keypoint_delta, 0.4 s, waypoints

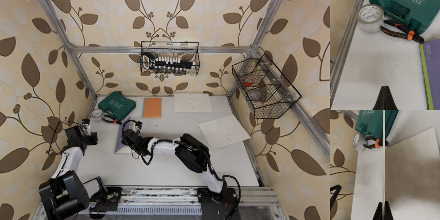R -237 784 435, -57 57 59, 72 70 2, 2. L -438 772 441, -7 70 71, 100 2 8, 0. Camera 884, -1 77 64, 100 1 0

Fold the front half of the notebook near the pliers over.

R511515497484471505499498503 L504487497500489511500489511
